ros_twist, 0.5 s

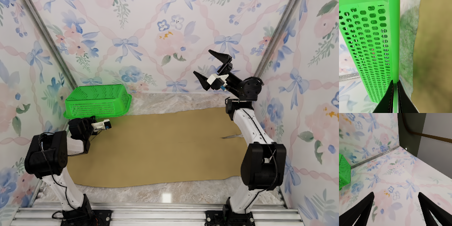R 439 -171 482, 42 82 39, 16 -49 86, 92. L 479 381 85, 95 3 -31, -31 -4 -95, 10. Camera -119 -43 876, 63 0 -78, 0 -100 1

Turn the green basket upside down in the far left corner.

right_twist: {linear: {x: -0.001, y: 0.001, z: 0.001}, angular: {x: 0.00, y: -0.01, z: 0.00}}
right_gripper: {position: 0.093}
left_twist: {linear: {x: 0.020, y: 0.014, z: -0.087}, angular: {x: 0.03, y: 0.00, z: 0.05}}
left_gripper: {position: 0.000}
